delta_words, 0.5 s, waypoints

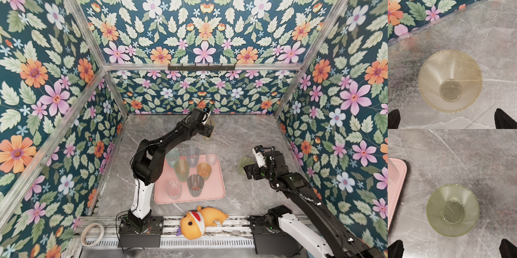R 303 737 357, -16 76 62, 97 0 25, 92. L 64 721 608, 40 67 63, 84 0 -54, 93. Camera 888, 0 78 63, 100 0 0

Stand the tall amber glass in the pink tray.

R right 0 tipaway 0 open 1 L right 29 down 32 away 44 tipaway 1 tipright 1 open 1
